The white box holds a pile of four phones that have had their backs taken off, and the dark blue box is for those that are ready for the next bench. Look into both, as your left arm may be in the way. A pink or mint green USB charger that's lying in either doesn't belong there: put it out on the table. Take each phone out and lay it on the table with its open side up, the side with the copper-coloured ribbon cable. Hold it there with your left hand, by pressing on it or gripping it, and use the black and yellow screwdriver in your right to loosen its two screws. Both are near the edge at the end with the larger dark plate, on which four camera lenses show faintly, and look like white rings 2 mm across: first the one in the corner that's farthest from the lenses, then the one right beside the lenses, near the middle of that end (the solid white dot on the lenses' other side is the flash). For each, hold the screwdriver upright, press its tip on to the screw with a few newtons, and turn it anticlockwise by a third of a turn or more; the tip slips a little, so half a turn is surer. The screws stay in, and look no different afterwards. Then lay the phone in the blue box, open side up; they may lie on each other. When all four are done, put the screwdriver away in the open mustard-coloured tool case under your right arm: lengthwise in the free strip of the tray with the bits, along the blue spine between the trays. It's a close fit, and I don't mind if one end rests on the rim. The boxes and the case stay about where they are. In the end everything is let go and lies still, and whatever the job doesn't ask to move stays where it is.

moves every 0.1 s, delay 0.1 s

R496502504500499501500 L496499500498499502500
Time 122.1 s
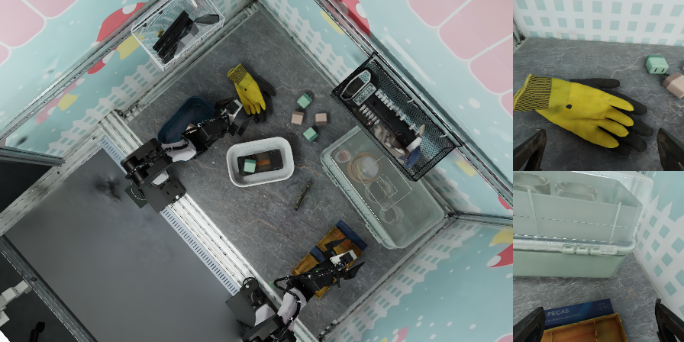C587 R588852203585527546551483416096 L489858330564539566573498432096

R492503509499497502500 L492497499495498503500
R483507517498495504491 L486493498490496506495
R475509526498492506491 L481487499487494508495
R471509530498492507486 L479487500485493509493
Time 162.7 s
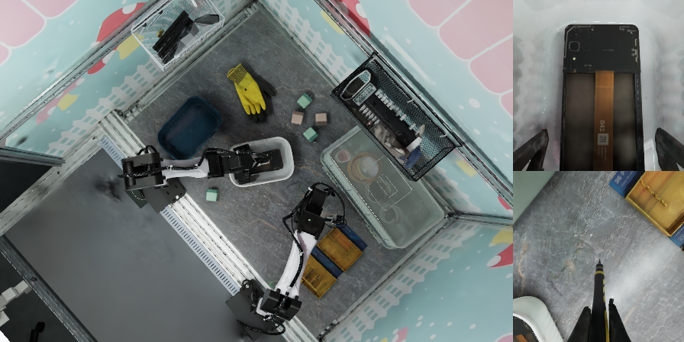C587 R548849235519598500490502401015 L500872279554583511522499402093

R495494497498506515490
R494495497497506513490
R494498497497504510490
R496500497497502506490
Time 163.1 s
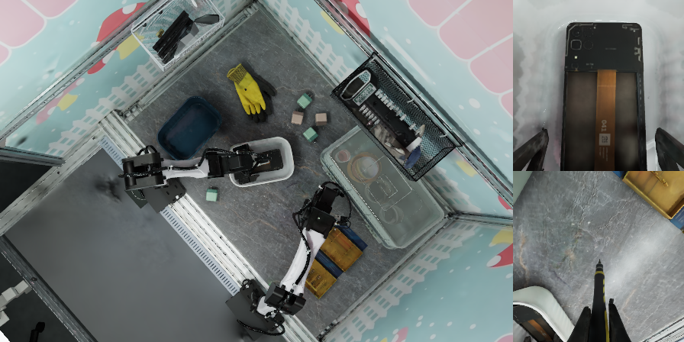C587 R548847235505600500484501401015 L500872279554583512522500403093

R497501497498501503490
R499500497
R501500498
R501501498
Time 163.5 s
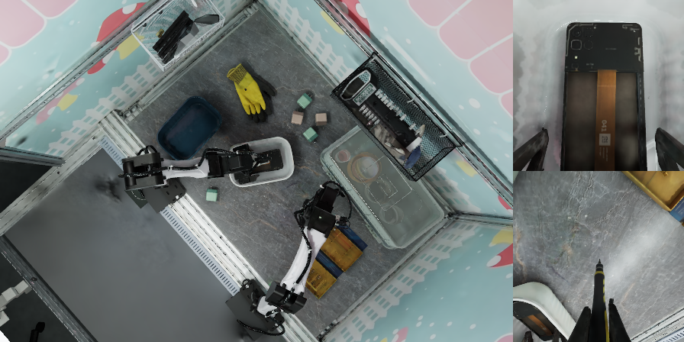C587 R546847235502600499484499401015 L500872279554583512522500403093

R502500498
R502500499
hold
hold
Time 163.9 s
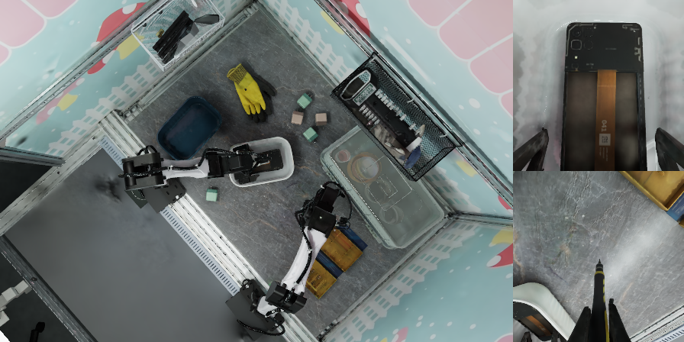C587 R546847234501600498483498401015 L500872279554583512522500403093

hold
hold
L500500500500500500460
L500500500500500500460
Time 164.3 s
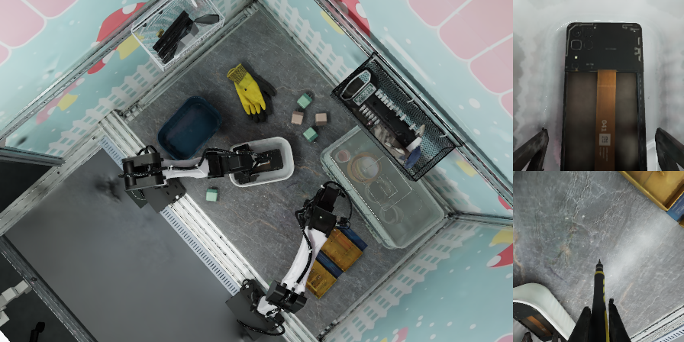C587 R546847234501600498483498401015 L500872279554583512522500403084

L500500500500500500460
L500500500500500500460
L500500500500500500460
L500500500500500500460
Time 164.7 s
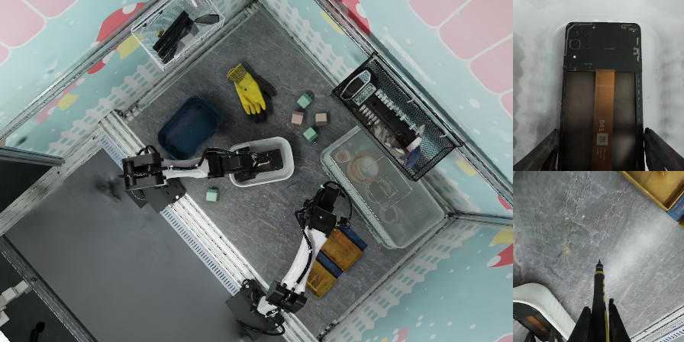C587 R547847234501600498483498401015 L500872279554583512522500403073

L500492500
L500484500
L500470500
L500456500
L503444500
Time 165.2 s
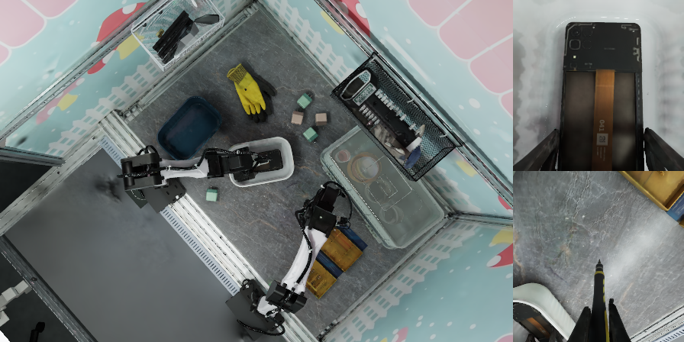C587 R547847234501600498483498401015 L499870279552585512522500403073

L505439500500500497490
L502455500
L498464494
L496469489
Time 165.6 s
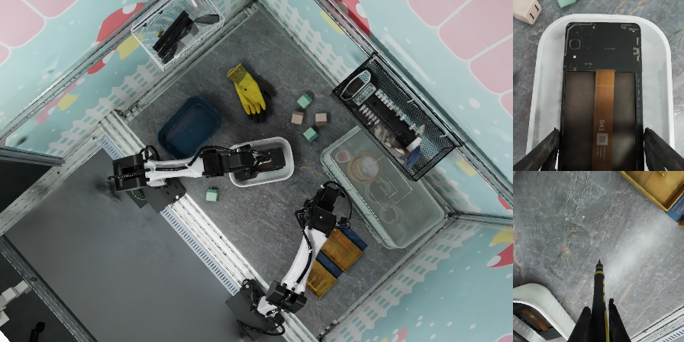C587 R547847234501600498483498402015 L501856279554584512522499403073

L499467477500498499490
L503463470501497497490
L503468464501495496490
L502474464501494496490
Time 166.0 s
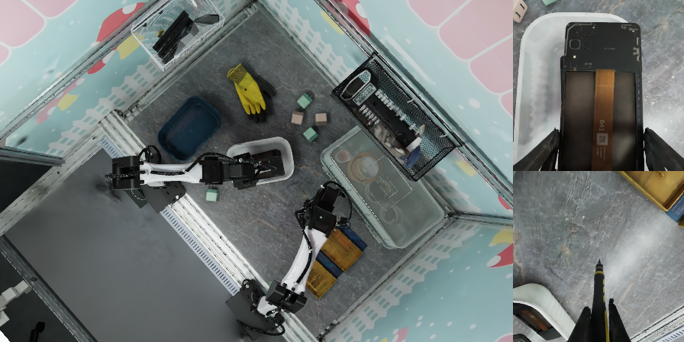C587 R547847234501600498483498402015 L500852269551585510520500402073

L501478467500492497490
L502481468500491497490
L504483467501491496490
L504488466501491497490
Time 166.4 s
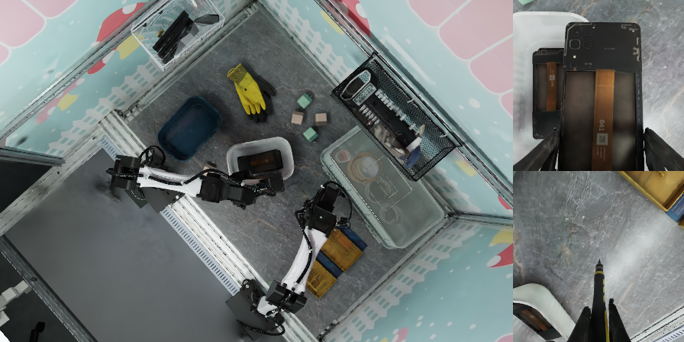C587 R547847234501600498483498402015 L500848255551585510520499402073

L504489479501492497490
L505491480501491497490
L506492477501491497490
L506495467501492497490
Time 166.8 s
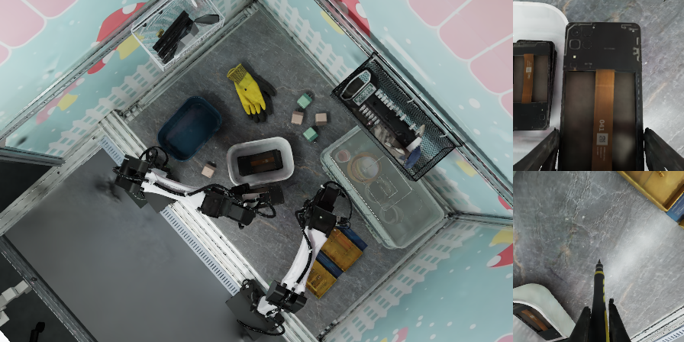C587 R547847234501600498483498402015 L500849244550586512524500403073

L505500463501493497490
L505504467501492496490
L506500482501492496490
L507504489501493495490
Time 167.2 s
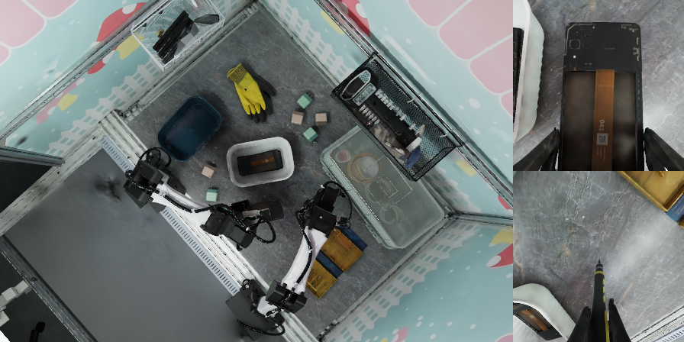C587 R547847234501600498483498402015 L499854230548587514525501403073

L509507491500494494490
L509518492500495494490
L507530495501496495490
L505523501501497496490
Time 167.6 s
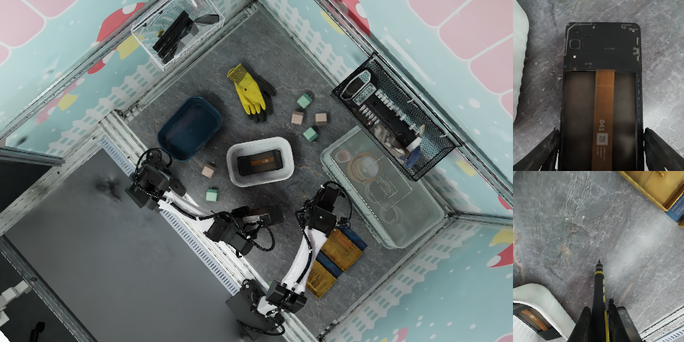C587 R547847234501600498483498402015 L500860226549586515528500404073

R493500499500504500490 L507523502501497496490
R486500498500507500490 L509523499500498494490
R487500498500507500490 L509518500500498494490
R475498496500511500490 L507519501501498496490
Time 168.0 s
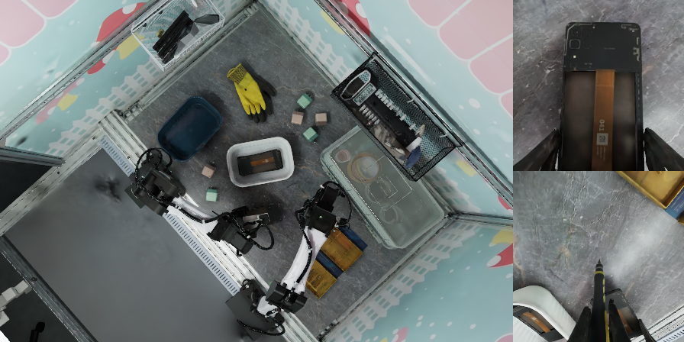C587 R546848234501600497479497402015 L499871226548586516529501404073

R465494495502516499490 L509514500500498495490
R455492492502521499490 L510514500500498494490
R454489492503523499490 L507515503501498495490
R468489495504520499490 L507508504501498496490
